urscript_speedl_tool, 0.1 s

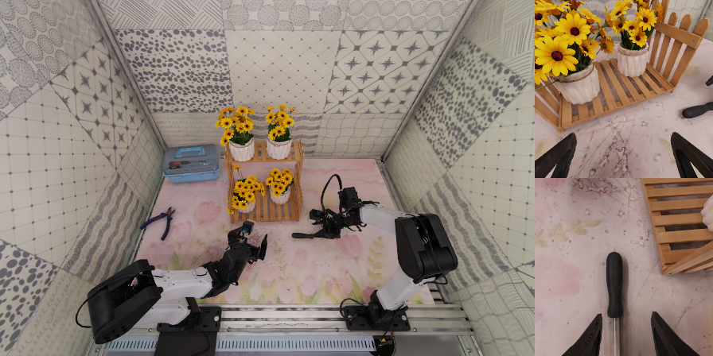R 199 830 408, -66 75 8, 8 -4 100, 50. L -48 772 361, 32 35 88, 94 1 -34, 94. Camera 884, 0 78 63, 100 0 0

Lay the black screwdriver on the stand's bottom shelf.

speedl(in_tool([-0.002, 0.005, -0.001, 0.00, 0.00, 0.00]), a=5) # right
rq_move(124) # right
speedl(in_tool([0.000, 0.000, 0.000, 0.00, 0.00, 0.00]), a=5) # left
rq_move(0) # left
